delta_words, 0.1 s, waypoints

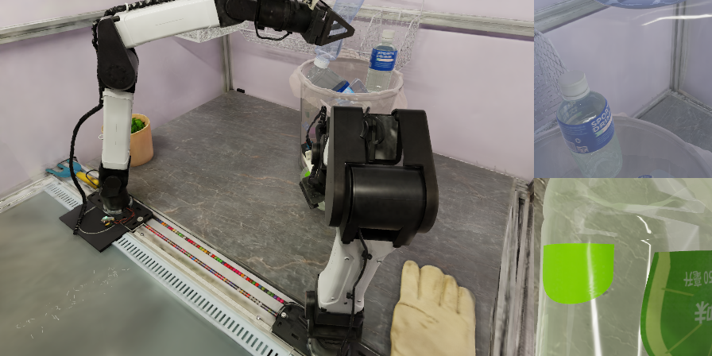R 139 519 572, 5 86 50, 93 -22 28, 60. L 164 167 726, 95 21 21, 20 10 -98, 46. Camera 577, 0 63 78, 100 0 0

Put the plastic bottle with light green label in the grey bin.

R left 10 up 72 near 11 tipaway 4 ccw 7 close 40 L right 28 up 5 away 7 tipnear 3 ccw 2 tipright 10 close 45
